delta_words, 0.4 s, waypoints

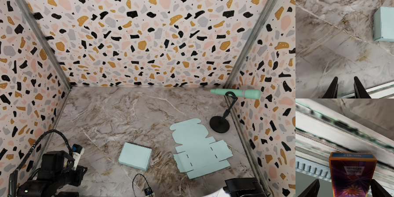R 31 826 30, -4 100 -2, 93 5 37, 81. L -296 732 211, 20 85 49, 97 -9 -23, 24. Camera 859, -1 76 65, 100 1 0

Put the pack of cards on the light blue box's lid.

R right 7 down 8 away 3 tipright 2 open 2 L right 0 tipaway 0 close 1
